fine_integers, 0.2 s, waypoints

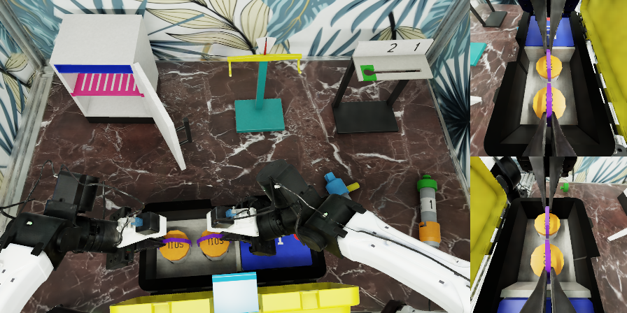R 179 12 142, -5 76 -64, 100 7 0, 6. L 168 145 140, 5 -76 -65, -100 -7 1, 7. Camera -3 -2 843, 45 0 -89, -1 -100 0
17913,1191,14212,-16374,-17504,-7656,640,16787,14505,14040,17788,-16441,8138,656

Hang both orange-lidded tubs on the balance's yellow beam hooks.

17922,646,21737,-16404,-17550,-7640,0,16683,14899,20768,17684,-16643,8581,0
